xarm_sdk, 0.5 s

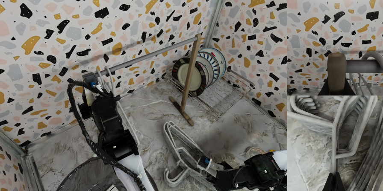R 175 -15 80, 43 19 -88, 42 -91 1, 6. L 568 249 416, 100 -7 -1, -7 -100 -1, 17. Camera 134 338 870, 52 -37 -77, -56 -83 1
right.set_servo_cartesian([175.5, -14.8, 80.3, 179.4, -28.0, 25.3])
right.set_gripper_position(52)
left.set_servo_cartesian([568.1, 249.1, 416.1, -143.6, -89.3, -40.5])
left.set_gripper_position(152)

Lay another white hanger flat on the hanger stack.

right.set_servo_cartesian([177.0, -18.9, 80.6, 178.2, -28.8, 25.5])
right.set_gripper_position(0)
left.set_servo_cartesian([568.2, 249.2, 416.1, -133.6, -89.4, -50.4])
left.set_gripper_position(0)
